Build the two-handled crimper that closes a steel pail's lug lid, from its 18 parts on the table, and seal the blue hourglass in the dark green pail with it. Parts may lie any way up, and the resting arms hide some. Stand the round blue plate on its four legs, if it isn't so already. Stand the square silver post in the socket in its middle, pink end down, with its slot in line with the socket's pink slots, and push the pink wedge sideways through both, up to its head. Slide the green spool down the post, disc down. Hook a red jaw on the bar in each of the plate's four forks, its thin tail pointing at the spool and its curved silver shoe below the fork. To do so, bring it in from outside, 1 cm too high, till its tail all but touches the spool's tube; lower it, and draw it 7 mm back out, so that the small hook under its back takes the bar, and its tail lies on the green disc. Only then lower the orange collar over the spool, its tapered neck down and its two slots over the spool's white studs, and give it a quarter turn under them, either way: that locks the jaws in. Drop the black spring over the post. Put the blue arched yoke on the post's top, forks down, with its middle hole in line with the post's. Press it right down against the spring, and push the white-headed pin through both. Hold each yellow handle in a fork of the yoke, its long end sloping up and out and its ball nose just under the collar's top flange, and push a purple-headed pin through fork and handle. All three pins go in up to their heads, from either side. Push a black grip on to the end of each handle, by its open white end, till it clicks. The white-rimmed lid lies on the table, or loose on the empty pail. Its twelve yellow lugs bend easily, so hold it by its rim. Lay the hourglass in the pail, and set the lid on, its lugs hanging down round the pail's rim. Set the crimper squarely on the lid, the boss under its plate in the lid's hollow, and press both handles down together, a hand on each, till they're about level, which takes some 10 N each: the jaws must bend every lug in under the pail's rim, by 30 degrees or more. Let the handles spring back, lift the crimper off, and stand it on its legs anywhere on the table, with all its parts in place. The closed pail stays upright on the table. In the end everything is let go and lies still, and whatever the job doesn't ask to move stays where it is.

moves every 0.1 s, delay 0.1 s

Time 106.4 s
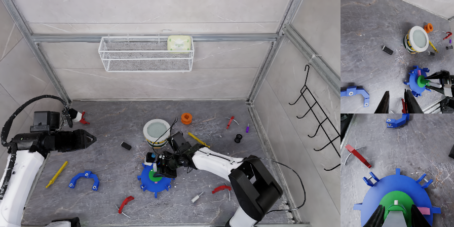C550 R485700340429570497495500600038 L425662355542574553589455492020

hold
R511491500
R521481500
R529471499
R530462496
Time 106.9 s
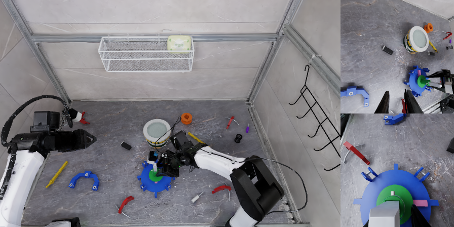C550 R489700342430571498499502600038 L425662355542574553589455492020

R520447494502496501500
R511436493501495501500
R504427492501495500500
R504426489499496500500
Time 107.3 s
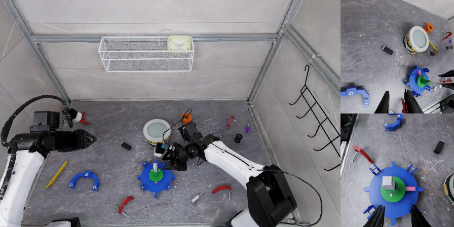C550 R495685344429570500499500600038 L425662355542574553589455492020

R496448484499491496500
R487471480499485492500
R478499478500480489500
R473519477501477486500
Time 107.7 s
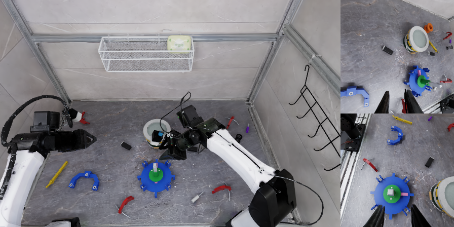C550 R491667343429571496491496600038 L425662355542574553589455492020

R475528478503477485500
R475524481506477487500
R475521482508476489495
R475521481508476489495
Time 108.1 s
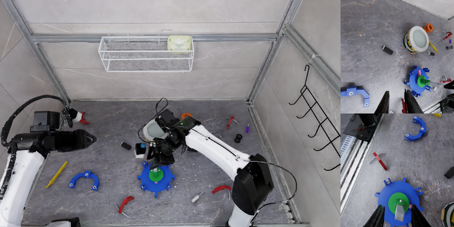C550 R480676337442579481468499595037 L425662355542574553589455492020

R476523480508475489495
R477525478507475489495
R480526476507475490495
R481526475507475490495
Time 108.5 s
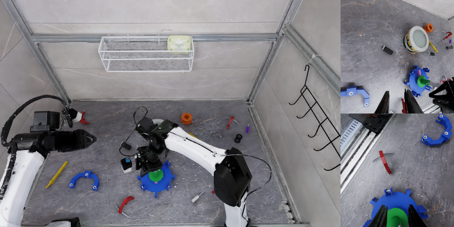C550 R470685331455585474446497584030 L425662355542574553589455492020

R483525474507475490500
R485523475507476491500
R492517480505481493500
R498516487504486494500
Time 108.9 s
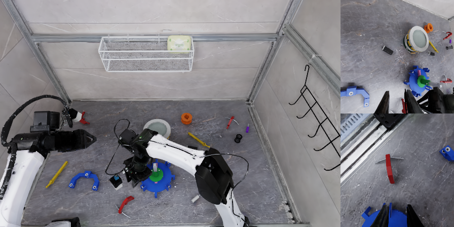C550 R462694323468590470428497569026 L425662355542574553589455492020

R501515492503490496500
R501515494502492496500
R501515494502494497500
R502515493501494496500
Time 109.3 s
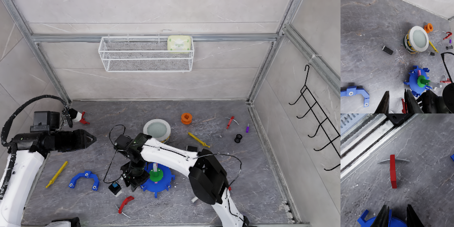C550 R461698321472591469423498563026 L425662355542574553589455492020

R502514492501494497500
R502514493501495497500
R502514493501495497500
R502514493501495496500
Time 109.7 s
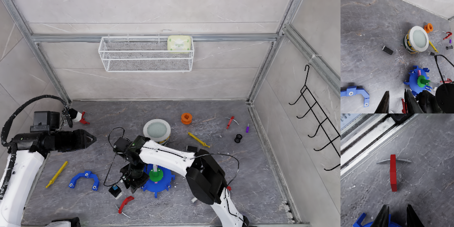C550 R461701321473591469421498562026 L425662355542574553589455492020

R502512493501495496500
R503509493501496496500
R504506494501496497500
R504505494500497497500
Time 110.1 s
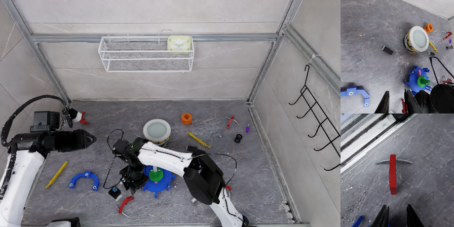C550 R460703320474592469420498560026 L425662355542574553589455492020

R504505494500497497500
R504504494500497497500
R504504495500497497500
R504503496500498497500
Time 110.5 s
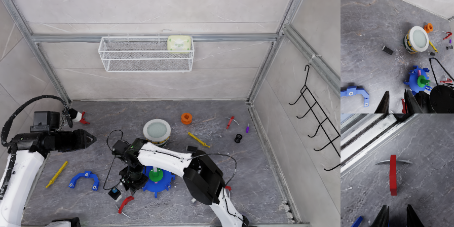C550 R460704320475592469419498559026 L425662355542574553589455492020

R504502498
R503500499
hold
hold
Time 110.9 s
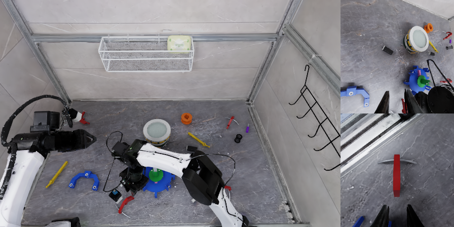C550 R461705319478592469419500558026 L425662355542574553589455492020

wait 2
R498499501
R498499501
R498499501
R498498501
R498498501
R499499501
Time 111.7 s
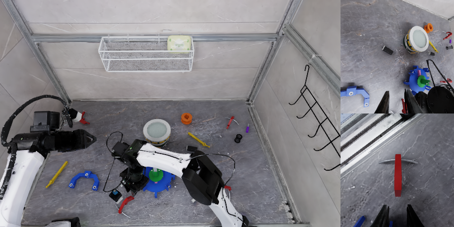C550 R461705319478592469419500558026 L425662355542574553589455492020

R499500500
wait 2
R498507497
R497513495500499500500
R497518493
R498520493
